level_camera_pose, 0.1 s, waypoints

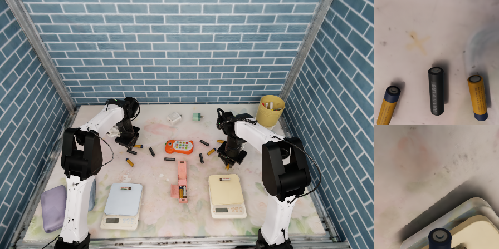R 180 788 474, 1 100 -6, 80 -5 -60, 13. L -246 809 580, 0 100 -2, 38 1 93, 22. Camera 866, 1 75 66, 100 -1 0
R545697369501600494580495440013 L438702395500600498538501593022

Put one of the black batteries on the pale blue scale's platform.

R542694355500600499597499477000 L438702395500600499538501593022
